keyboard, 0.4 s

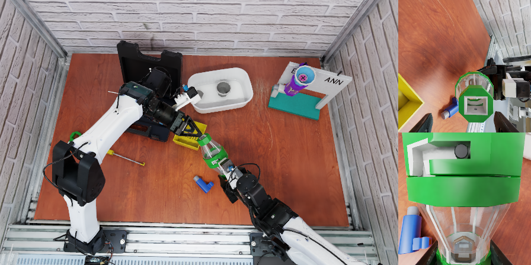R 100 831 153, -42 65 63, 79 -7 61, 44. L -11 739 273, 80 52 -30, 32 -79 -52, 66. Camera 911, 1 94 34, 100 -1 0

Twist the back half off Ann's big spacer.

R> a1 f1 s1 x44 L> f1
